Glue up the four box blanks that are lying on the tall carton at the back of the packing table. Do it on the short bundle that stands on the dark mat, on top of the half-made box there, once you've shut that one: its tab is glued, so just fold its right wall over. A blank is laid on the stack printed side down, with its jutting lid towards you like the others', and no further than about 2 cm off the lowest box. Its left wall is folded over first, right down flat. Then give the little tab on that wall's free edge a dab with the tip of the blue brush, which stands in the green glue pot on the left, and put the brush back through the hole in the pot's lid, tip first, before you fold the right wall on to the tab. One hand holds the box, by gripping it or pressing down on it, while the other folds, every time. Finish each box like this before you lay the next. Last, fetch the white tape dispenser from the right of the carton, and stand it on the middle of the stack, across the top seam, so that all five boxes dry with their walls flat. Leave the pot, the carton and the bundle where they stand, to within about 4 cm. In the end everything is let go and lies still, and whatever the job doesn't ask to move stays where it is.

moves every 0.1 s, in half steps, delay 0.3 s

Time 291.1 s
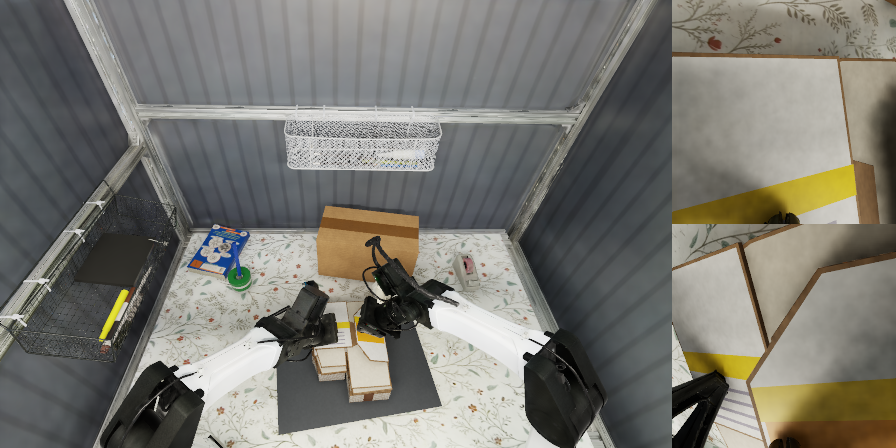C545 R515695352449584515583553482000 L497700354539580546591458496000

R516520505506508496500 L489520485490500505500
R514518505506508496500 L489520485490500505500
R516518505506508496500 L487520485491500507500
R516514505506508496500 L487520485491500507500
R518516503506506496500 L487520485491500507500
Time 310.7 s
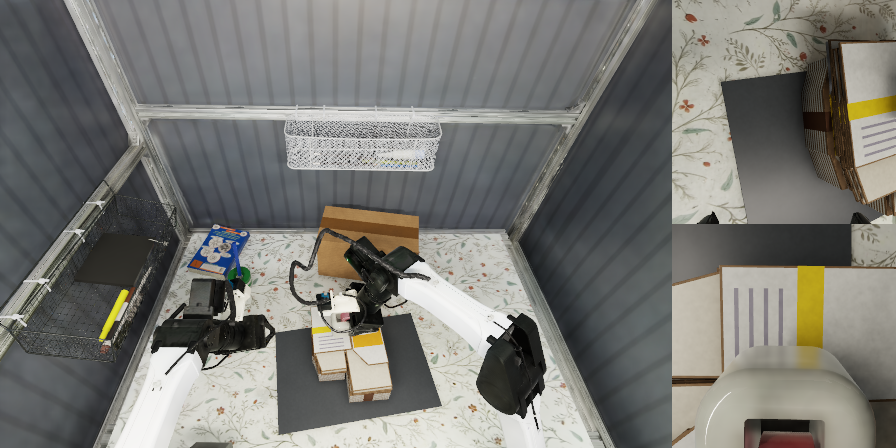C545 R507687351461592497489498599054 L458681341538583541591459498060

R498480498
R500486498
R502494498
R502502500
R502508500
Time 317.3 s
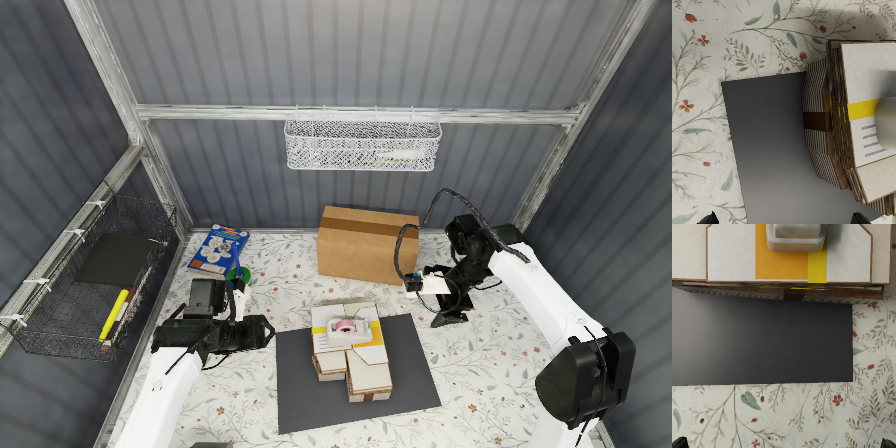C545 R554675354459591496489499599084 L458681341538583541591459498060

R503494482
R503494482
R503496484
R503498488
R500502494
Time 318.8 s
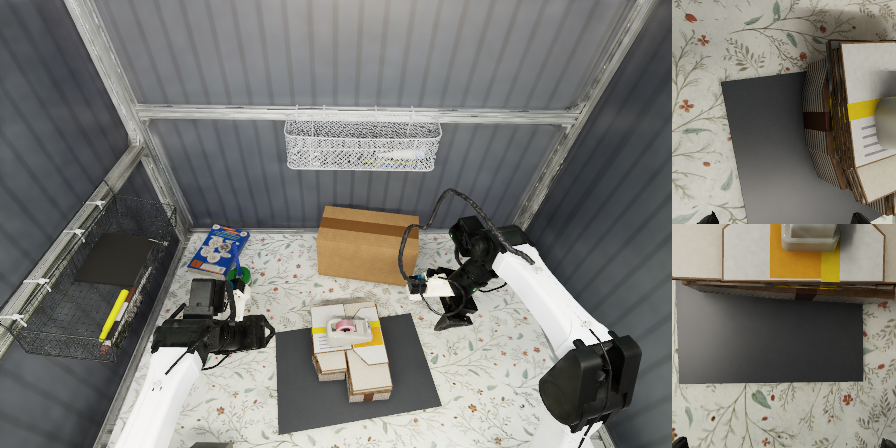C545 R554674351458590494489501599084 L458681341538583541591459498060

hold
hold
hold
hold
hold
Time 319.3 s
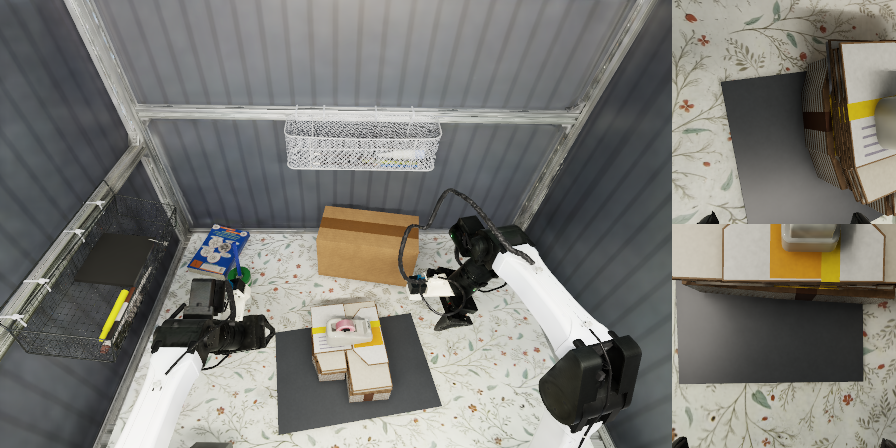C545 R554674351458590494489501599084 L458681341538583541591459498060

done
